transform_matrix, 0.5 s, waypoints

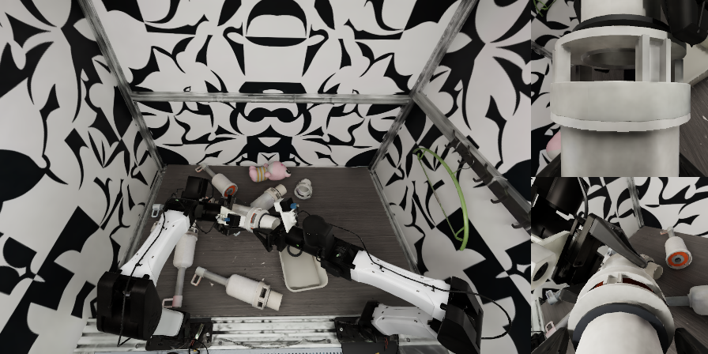R 254 32 268, 55 79 -28, 72 -61 -32, 81. L 301 101 238, 11 -88 -45, -78 21 -59, 72. Camera -91 66 900, 65 -5 -76, -3 -100 4
right matrix: 0.423 0.724 0.545 0.254 0.024 -0.611 0.791 0.032 0.906 -0.322 -0.276 0.268; gripper: 0.081
left matrix: -0.619 -0.778 0.113 0.301 -0.420 0.206 -0.884 0.101 0.664 -0.594 -0.454 0.238; gripper: 0.072

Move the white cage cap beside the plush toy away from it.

right matrix: 0.456 0.657 0.600 0.245 0.006 -0.676 0.736 -0.024 0.890 -0.332 -0.313 0.291; gripper: 0.082
left matrix: -0.604 -0.791 0.098 0.317 -0.444 0.231 -0.866 0.114 0.662 -0.567 -0.490 0.224; gripper: 0.057
